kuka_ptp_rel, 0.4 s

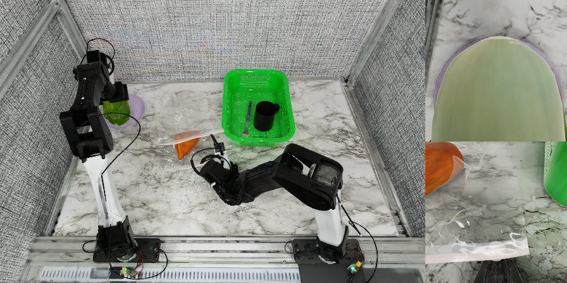R joints 61 114 51 16 37 34, 299 19 13, 79 16 -59, 20 -98 0, 15. L joints 13 140 132 -59 0 0, 552 435 100, 38 9 -92, 23 -97 0, 76. Camera -174 17 863, 56 3 -83, 1 -100 -3

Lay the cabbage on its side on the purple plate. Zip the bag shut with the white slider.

R: GRIP(4.4)
L: PTP_REL {A1 -0.01, A2 3.46, A3 0.81, A4 2.57, A5 -0.01, A6 -0.02}
L: GRIP(64.9)
